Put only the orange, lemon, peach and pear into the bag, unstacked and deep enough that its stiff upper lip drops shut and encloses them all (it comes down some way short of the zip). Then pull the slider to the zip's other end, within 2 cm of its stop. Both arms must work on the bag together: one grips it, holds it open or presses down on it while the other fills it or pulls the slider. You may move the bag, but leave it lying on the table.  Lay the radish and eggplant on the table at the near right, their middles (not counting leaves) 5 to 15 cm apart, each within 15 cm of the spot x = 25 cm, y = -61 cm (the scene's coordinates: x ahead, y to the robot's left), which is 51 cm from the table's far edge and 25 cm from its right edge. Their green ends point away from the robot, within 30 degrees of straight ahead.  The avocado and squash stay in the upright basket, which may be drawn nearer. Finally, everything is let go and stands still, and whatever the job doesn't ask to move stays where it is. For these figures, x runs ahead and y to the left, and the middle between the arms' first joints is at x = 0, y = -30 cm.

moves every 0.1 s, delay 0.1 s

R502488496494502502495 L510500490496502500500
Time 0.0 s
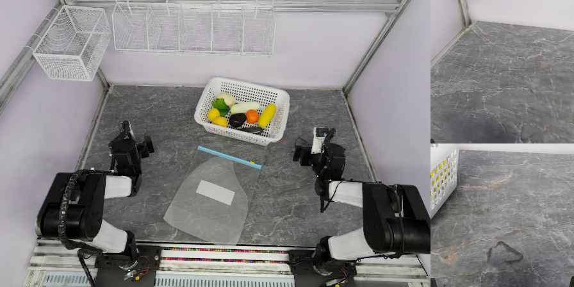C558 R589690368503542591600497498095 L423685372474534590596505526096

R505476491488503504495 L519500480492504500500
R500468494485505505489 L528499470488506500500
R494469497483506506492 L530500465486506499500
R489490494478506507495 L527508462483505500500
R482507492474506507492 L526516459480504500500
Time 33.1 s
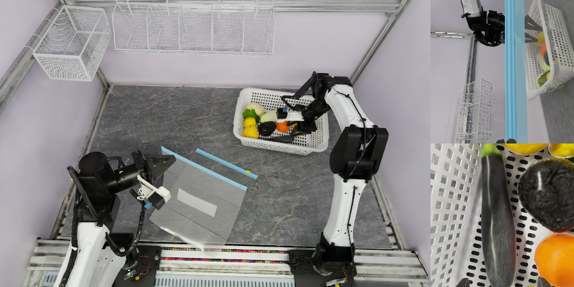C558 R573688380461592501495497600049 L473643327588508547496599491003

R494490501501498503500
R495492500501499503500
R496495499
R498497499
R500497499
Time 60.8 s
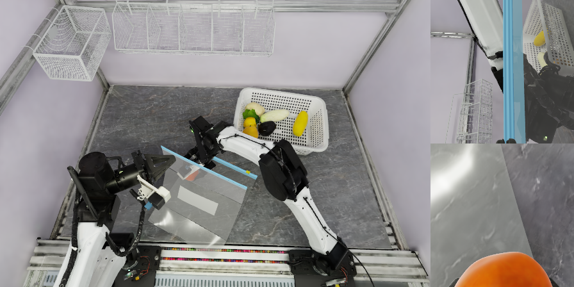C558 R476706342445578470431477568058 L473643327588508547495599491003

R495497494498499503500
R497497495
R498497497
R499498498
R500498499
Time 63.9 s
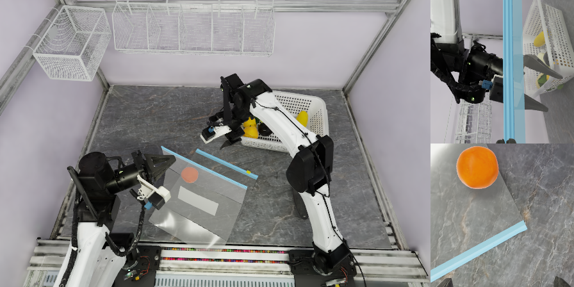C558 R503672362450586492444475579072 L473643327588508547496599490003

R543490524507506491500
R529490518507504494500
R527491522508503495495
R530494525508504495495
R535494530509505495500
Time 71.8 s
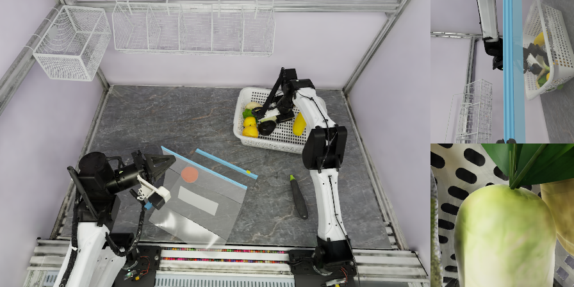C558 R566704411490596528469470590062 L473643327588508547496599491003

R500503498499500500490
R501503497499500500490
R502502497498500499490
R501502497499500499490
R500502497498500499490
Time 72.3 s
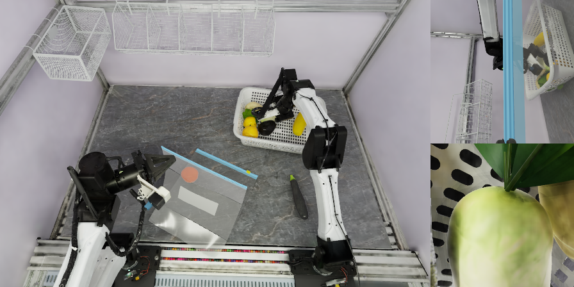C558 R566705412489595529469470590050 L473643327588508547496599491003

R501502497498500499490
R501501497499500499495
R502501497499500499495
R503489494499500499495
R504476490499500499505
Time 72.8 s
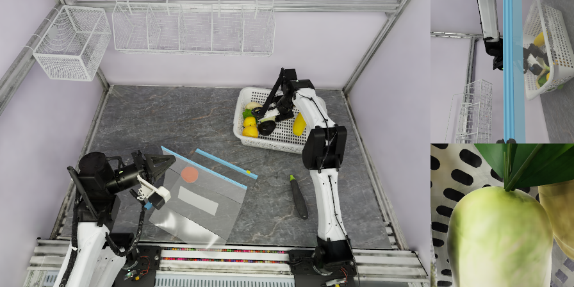C558 R566705412489595528469470590049 L473643327588508547496599491003

R505454487501505500500
R505433485503510500500
R506411483507516501500
R505415491510514501500
R503426497511510501500
R501423497513512502500
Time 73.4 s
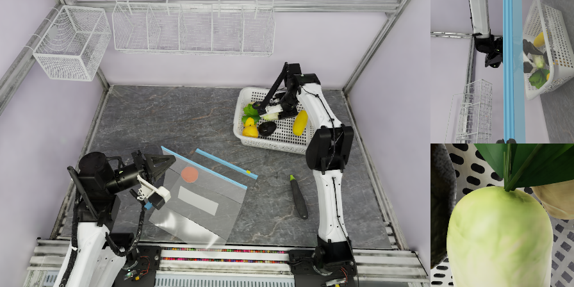C558 R567696407492596527477472593049 L473643327588508547496599491003

R501418494514517503500
R500423495514515502500
R500429497514510502500
R501422496516513503500
R505418489515518504500
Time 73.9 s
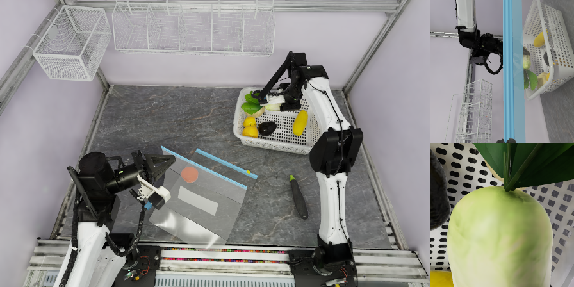C558 R567680407495593536491463593049 L473643327588508547496599491003

R504425490514516503500
R505414484516518504500
R505428487514514503500
R510435476509516503500
R514443466503517502500
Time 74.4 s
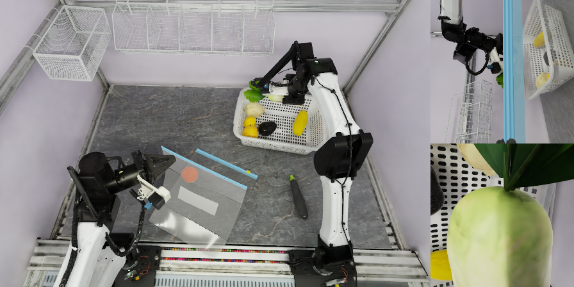C558 R568665404499590544507456590049 L473643327588508547496599491003

R515449461500517502500
R517453456500517501500
R519453452501517501500
R521455447501517500500
R516457462503514500500
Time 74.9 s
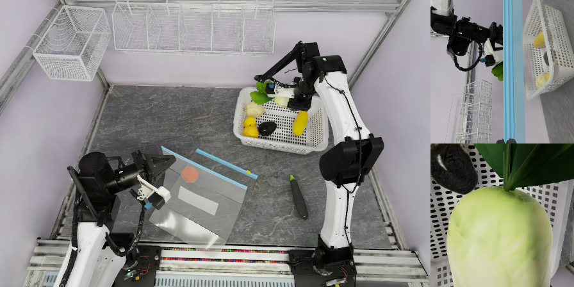C558 R572662392505594535522465591049 L473643327588508547496599491003

R517462464504514500500
R518468462503515500500
R522470453502516499500
R518465463505513500500
R518464463507514500500
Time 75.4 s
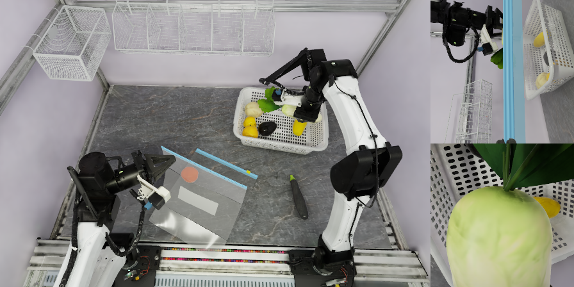C558 R576659377510596526535472590049 L473643327588508547496599491003

R520468461506515499500
R523472454505517499500
R519471465506514499500
R520471464508514499500
R521473462508515499500
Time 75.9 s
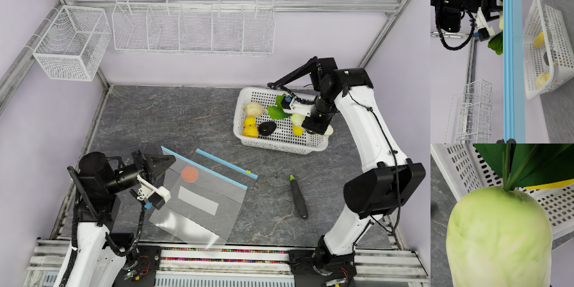C558 R581655362514597522548474584049 L473643327588508547496599491003

R523476454507516499500
R519474466509513499500
R519476465509514499500
R520480462509515498500
R523484456508517498500
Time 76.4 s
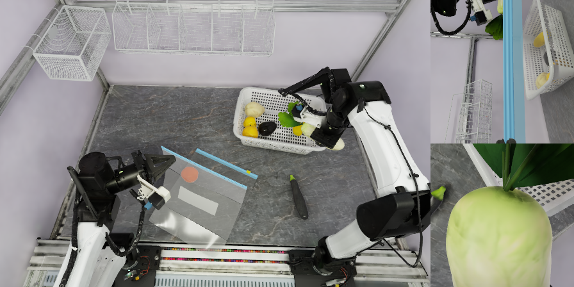C558 R585653349517596520558473577049 L473643327588508547496599491003

R519481466509514498500
R518488468507515498500
R518499467505517498500
R520508462502519498500
R519513467505520498500
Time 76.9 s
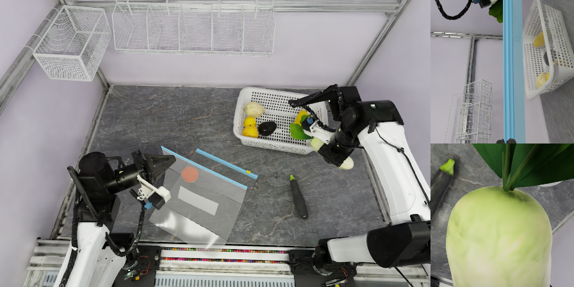C558 R590657334521597515571474566049 L473643327588508547496599491003

R516516475507519498500
R514522480508519498500
R511511491509515498500
R510512495511514498500
R510515496512515497500
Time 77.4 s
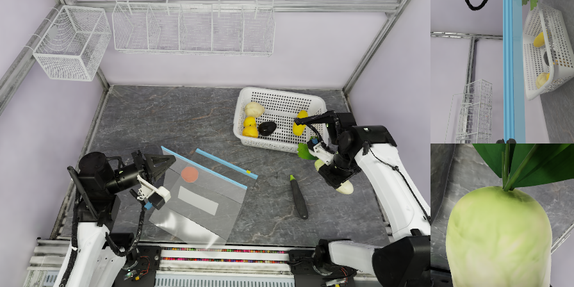C558 R593669322524597505582477553049 L473643327588508547496599491003

R511523491510516497500
R511525492510517497500
R511525495511517497500
R510517499512514497500
R510517500512514497500
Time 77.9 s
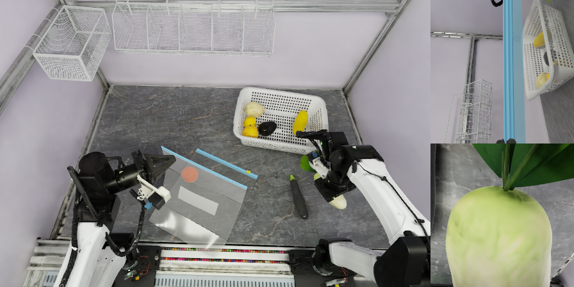C558 R595685315526597500589476538049 L473643327588508547496599491003

R510519501512514497500
R510515501511512497500
R509513501510510497500
R509510504511507496500
R508507505510505496500
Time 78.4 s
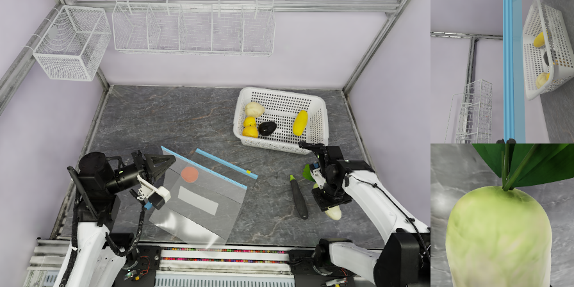C558 R596696311527596499593475527049 L473643327588508547496599491003

R508505506509504497500
R508503508509503497500
R507500509509503497500
R506500508508502497500
R505498509508501497500
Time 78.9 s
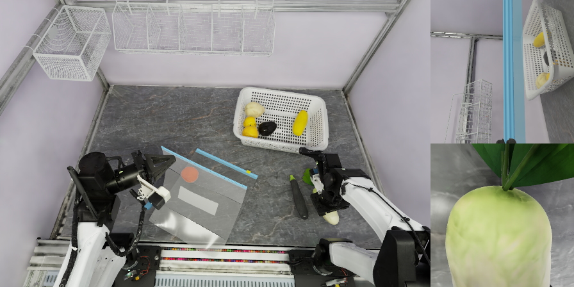C558 R597702309527596500594474524049 L473643327588508547496599491003

R505499508507501497500
R505499508506502497500
R505500508506502497500
R505500508506501497500
R505498508506501497500
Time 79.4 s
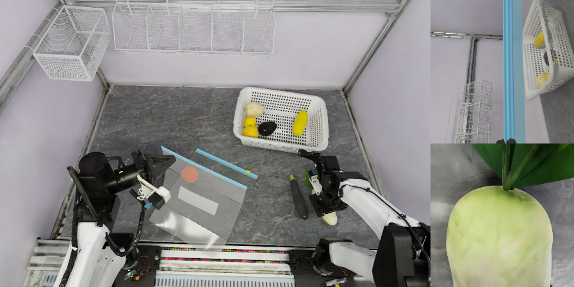C558 R597705309527596501593473523049 L473643327588508547496599491003

R505496508506502497500
R505496508506501497500
R505496508506501497500
R505495508506501497500
R505495508506502497500
R505495508506502497500
R505495508506501497500
R505495508506501497500
R504495507505501497500
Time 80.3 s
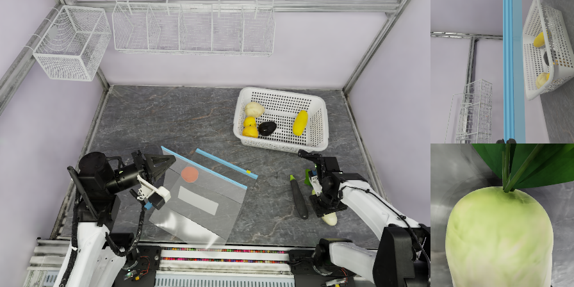C558 R598706310528596502593473523049 L473643327588508547496599491003

R502496504503501499500
R500497499
R499498497
R499499496
R498500496
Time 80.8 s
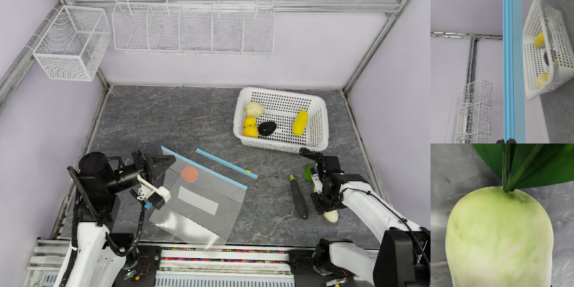C558 R599705312531595507593468520049 L473643327588508547496599491003

R498500497
R498500498
R498500499
hold
R498499501
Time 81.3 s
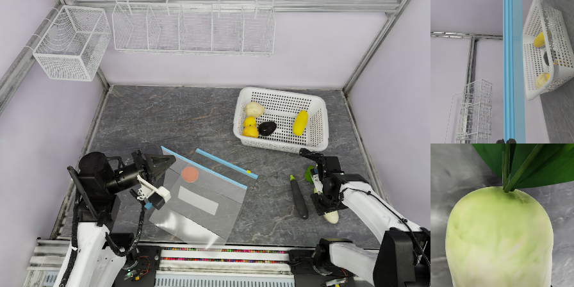C558 R599705311531595506593469520049 L473643327588508547496599491003

R499499502
R499499502
R499499502
R500499502
R500499502
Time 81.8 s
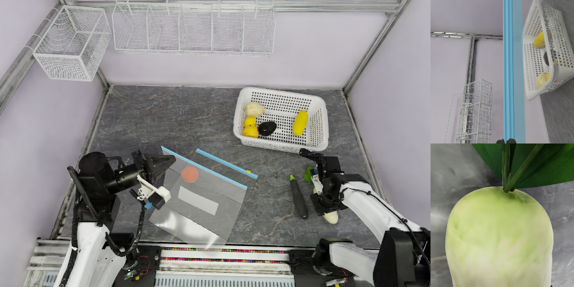C558 R599705311530595506593470520049 L473643327588508547496599491003

R500499502500500500516
R500499501500500500516
R500500500500500500511
hold
R500501499
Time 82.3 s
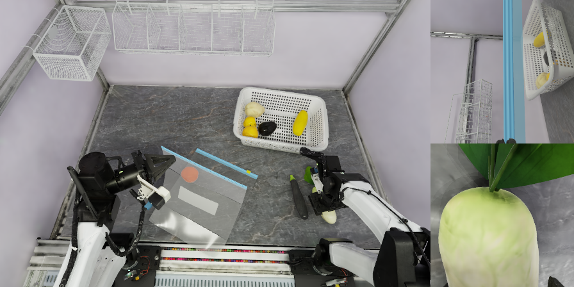C558 R599704312530595507593470520064 L473643327588508547496599491003

R500501498
R496489497
R493477497
R486459498500502503500
R480448499500505505500
R476455505498507507500
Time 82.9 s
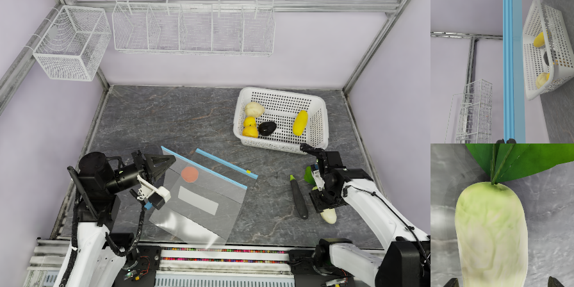C558 R596696313529595508593470521064 L473643327588508547496599491003

R474468509496508508500
R473480512494508508500
R472485517495508508506
R471484522497508508506
R471484526498509508500
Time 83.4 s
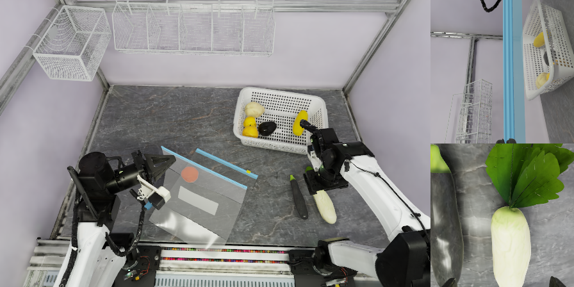C558 R587683322520598507597479515068 L473643327588508547496599491003

R479491516498507506500
R479491516498507506500
R477490517498506506500
R472485527498507507500
R479490519499505506500
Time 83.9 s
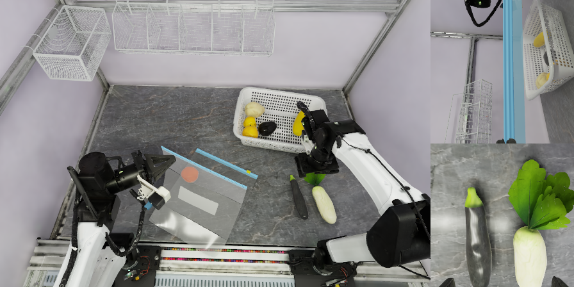C558 R580678331514599505599486509069 L473643327588508547496599491003

R479491517498506506505
R477490517497506506505
R471486526498506507500
R468487530498506508500
R469488527498507508500
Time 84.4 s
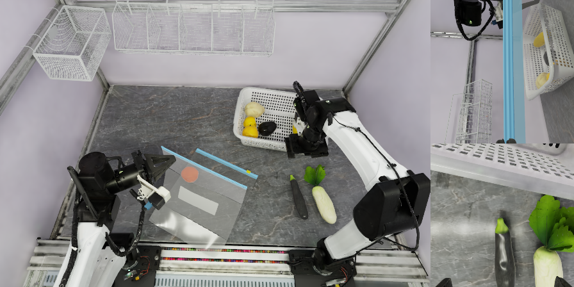C558 R570671345505600506600495503073 L473643327588508547496599491003

R469489527497507508500
R468493527498507508506
R467496527498507508506
R467499527498507509500
R467503529499507509500
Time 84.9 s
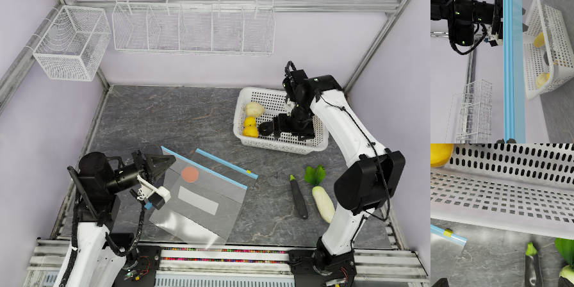C558 R560667359497600507600504496079 L473643327588508547496599491003

R467507530499507510500
R466510530500506510500
R466516529498506510500
R468519526497506509500
R472520523496506508500
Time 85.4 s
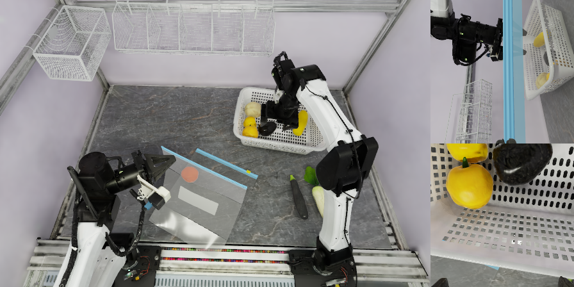C558 R550670373487599509598514489079 L473643327588508547496599491003

R476518517496505506500
R481516511497504505500
R484514507498503505500
R486514505498503504500
R487514506499502504500
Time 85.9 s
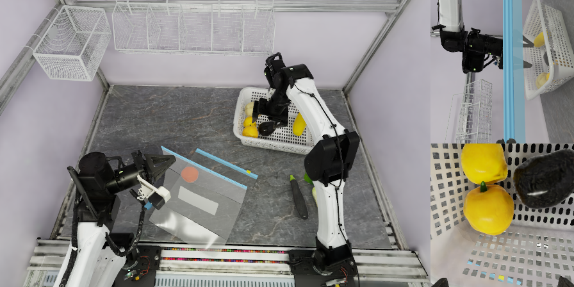C558 R545675379481598507597520483079 L473643327588508547496599491003

R488516506499502503500
R488516506499502503500
R488517506499502503500
R488518506498501503500
R489517504498501503500
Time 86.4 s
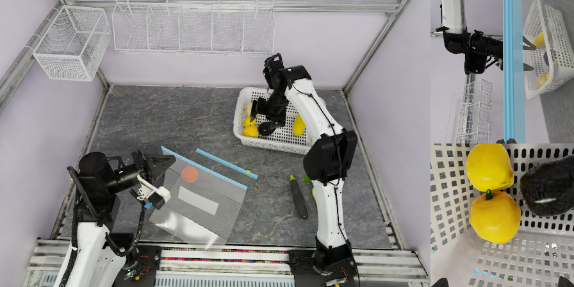C558 R543678381479598508596522481079 L473643327588508547496599491003

R491514503
R492509502
R492507502
R493507501
R493506501
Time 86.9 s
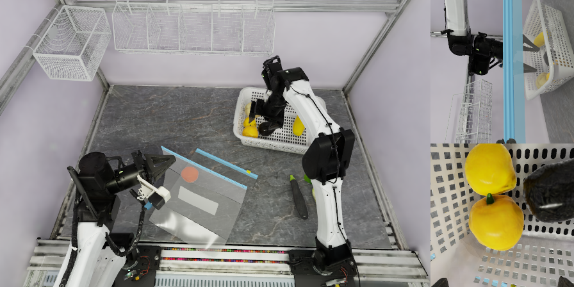C558 R542680381478597507595523480079 L473643327588508547496599491003

R494506501
R495506500
R497505500
R499504500
hold
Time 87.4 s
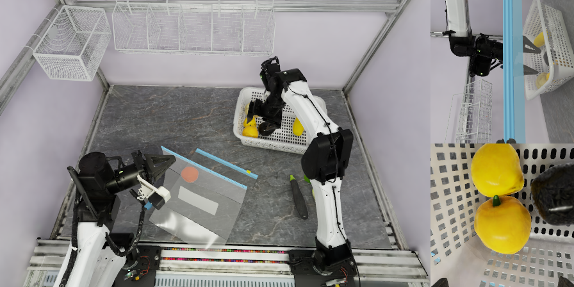C558 R541681382477597507595524480079 L473643327588508547496599491003

hold
hold
hold
R497513501499503499500
R494527503497506498500
R494525503497505498500
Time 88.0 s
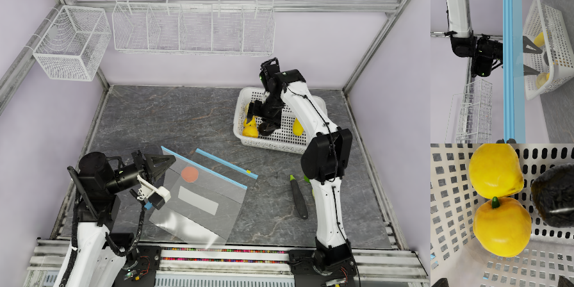C558 R540682382477597507595524480079 L473643327588508547496599491003

R494527505498506498500
R496524505500506498500
R498517505501505498500
R497516506501503498500
R497514507502502498500
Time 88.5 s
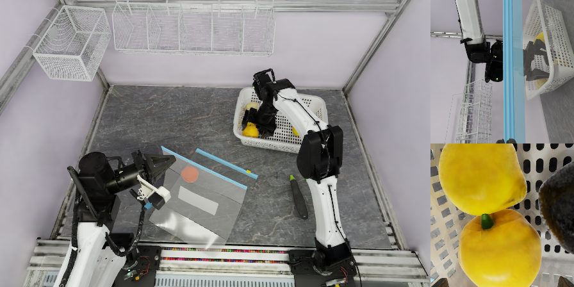C558 R538694382478598502594522472079 L473643327588508547496599491003

R498515505
R500512503
R501510503
R500509504
R499510503
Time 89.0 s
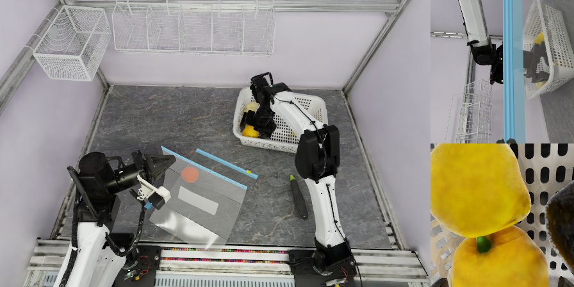C558 R537699383479598503593521471079 L473643327588508547496599491003

R498511503
R498511502
R497511502
R498508502
R498506501
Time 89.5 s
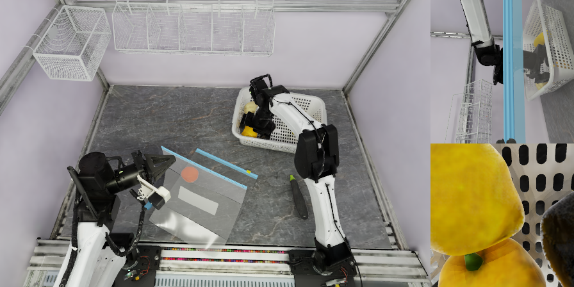C558 R536701383479598504593521471079 L473643327588508547496599491003

R499504500
R499504500
R499503500
R499503500
R499503500
R499503500
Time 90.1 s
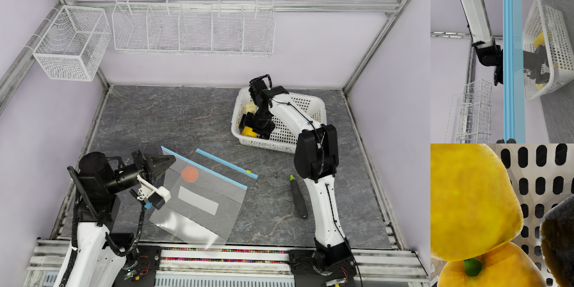C558 R536702384479598504593521471079 L473643327588508547496599491003

hold
hold
hold
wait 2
R501499500500500500495
R501499500500500500495
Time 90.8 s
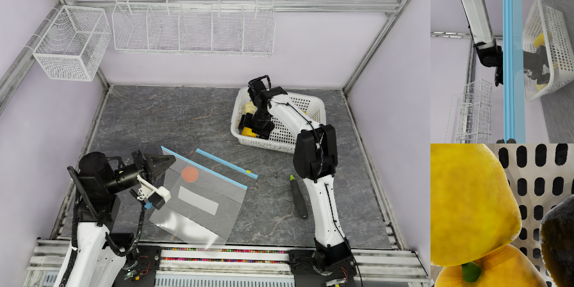C558 R536703384480598504594520471079 L473643327588508547496599491003

R501499500500500500490
R502499500500500500490
R502499499500500500490
R502499499500500500490
R502498500500500500490
